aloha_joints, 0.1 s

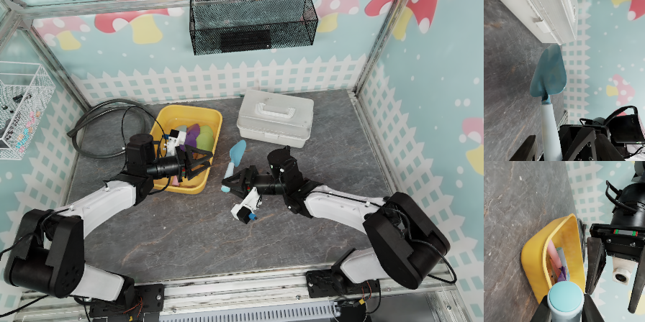R joints 34 84 36 22 -40 -97, 262 -2 150, 23 92 -33, 26 27 93, 24. L joints -18 90 46 18 55 -64, 333 57 180, 26 -94 -24, -1 -26 97, 47. Camera -82 -26 845, 52 -2 -85, -8 -100 -2
[-0.313, 1.565, 0.804, 0.320, 0.956, -1.113, 0.51, 0.593, 1.460, 0.630, 0.382, -0.700, -1.685, 0.26]

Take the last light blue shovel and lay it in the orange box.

[-0.332, 1.582, 0.792, 0.447, 1.038, -1.213, 0.53, 0.575, 1.489, 0.631, 0.601, -0.723, -1.740, 0.00]
